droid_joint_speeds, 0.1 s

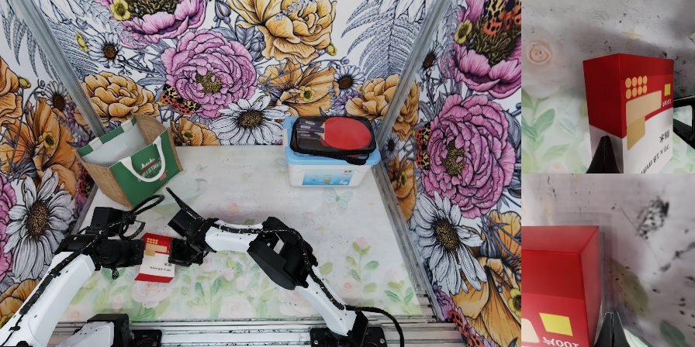R joints 58 133 96 -22 -23 60, 225 203 12, -8 61 -79, 8 -78 -61, 0. L joints 0 59 40 -52 4 -4, 213 291 93, 34 -8 -94, 3 -99 10, 0. Camera -139 -67 879, 65 -1 -76, -1 -100 0

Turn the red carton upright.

[0.00, -0.01, -0.04, -0.01, 0.05, 0.02, 1.00, -0.51, 0.00, 0.10, -0.03, -0.29, -0.48, 1.00]
